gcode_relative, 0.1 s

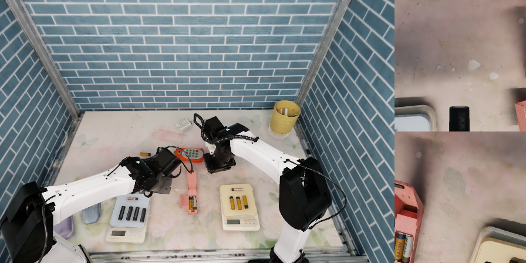R 317 -113 130, 17 13 -98, 29 -96 -8, 30. L 266 86 126, 45 -2 -89, -15 -99 -5, 13. Camera -143 -31 866, 66 -2 -75, -3 -100 1

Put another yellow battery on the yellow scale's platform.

T1 G91 G1 X1.1 Y9.1 Z-0.1 A0.1 B-0.4 C0.9 S30.2
T2 G91 G1 X-4.1 Y7.5 Z1.5 A-0.2 B-0.1 C-0.5 S0.0
